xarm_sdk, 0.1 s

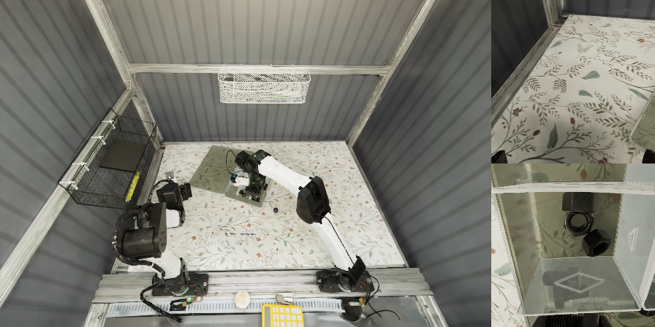R 356 15 66, 1 -1 -100, 93 -36 2, 35. L 389 394 81, 85 33 -42, 33 -94 -9, 94. Camera -129 71 877, 63 -1 -77, -2 -100 0
right.set_servo_cartesian([356.1, 15.2, 65.8, 179.0, 0.5, 68.6])
right.set_gripper_position(317)
left.set_servo_cartesian([389.4, 393.5, 80.6, -167.8, -64.8, 8.0])
left.set_gripper_position(850)

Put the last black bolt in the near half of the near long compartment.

right.set_servo_cartesian([354.0, 14.3, 69.0, 180.2, 0.6, 68.6])
right.set_gripper_position(0)
left.set_servo_cartesian([389.6, 393.5, 80.7, -167.7, -64.8, 8.0])
